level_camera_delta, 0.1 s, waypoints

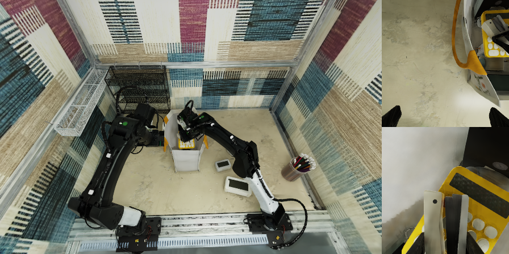R -40 754 528, -34 90 27, 81 14 57, 41. L -184 596 397, -1 91 41, 100 0 3, 92. Camera 883, -1 78 63, 100 1 0

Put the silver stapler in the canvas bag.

R504495503502503499518 L500499500499499500501
